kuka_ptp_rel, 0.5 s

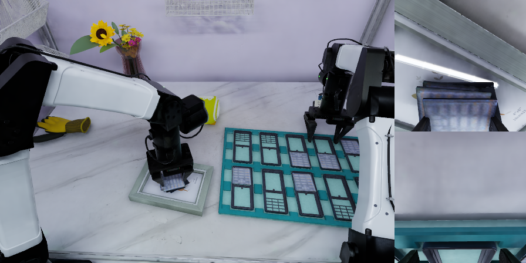R joints -9 143 124 -88 1 -4, 403 -375 23, -31 3 -95, -9 -100 0, 69. L joints -46 109 72 -53 0 -64, 234 61 33, 0 0 -100, 30 -95 0, 51. Camera -148 -32 558, 73 5 -68, 5 -100 -2

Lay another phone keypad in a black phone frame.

R: PTP_REL {A1 0.01, A2 -1.49, A3 0.90, A4 -1.41, A5 -0.01, A6 -0.01}
R: GRIP(69.8)
L: PTP_REL {A1 -0.08, A2 -1.92, A3 2.46, A4 -4.43, A5 0.10, A6 9.28}
L: GRIP(47.1)
